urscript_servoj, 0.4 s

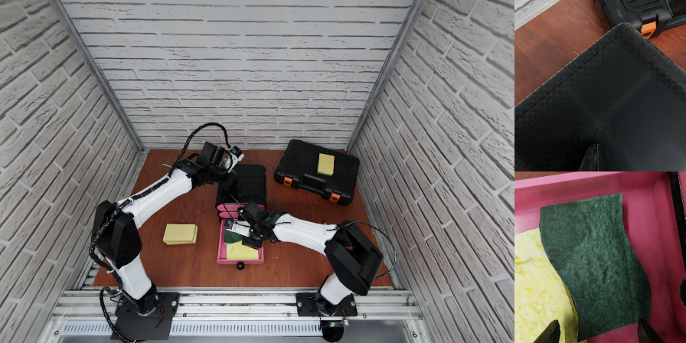R joints 49 90 52 -28 -3 -30, 226 -33 62, 23 34 -91, 96 -22 16, 55. L joints -31 103 90 -35 8 8, 409 25 201, 49 -47 -74, -68 -73 1, 0. Camera -116 -56 882, 63 -1 -78, 0 -100 1
servoj([0.8571, 1.5699, 0.9147, -0.4825, -0.0450, -0.5197]) # right
rq_move(104) # right
servoj([-0.5460, 1.8031, 1.5684, -0.6027, 0.1369, 0.1436]) # left
rq_move(255) # left

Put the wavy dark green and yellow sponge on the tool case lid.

servoj([0.7639, 1.5645, 0.9101, -0.4690, -0.1732, -0.5779]) # right
rq_move(65) # right
servoj([-0.5428, 1.8277, 1.5601, -0.6226, 0.1134, 0.1445]) # left
